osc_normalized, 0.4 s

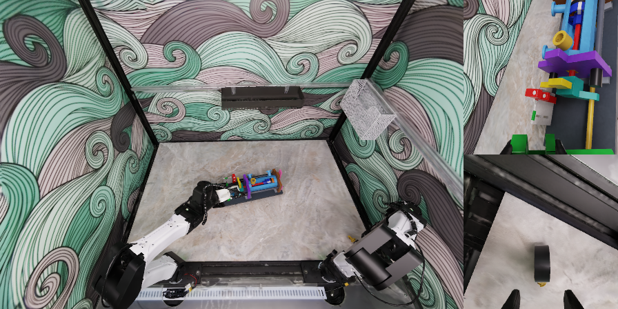R 93 -475 80, -6 -2 -100, -47 88 1, 36. L 307 103 163, 73 -50 -46, -66 -34 -67, 32. Camera -114 61 905, 64 1 -77, -1 -100 -2

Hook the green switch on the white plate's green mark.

[0.000, 0.000, 0.000, 0.000, 0.000, 0.000, 0.24, 0.109, 0.027, -0.088, 0.033, -0.283, -0.299, 1.00]
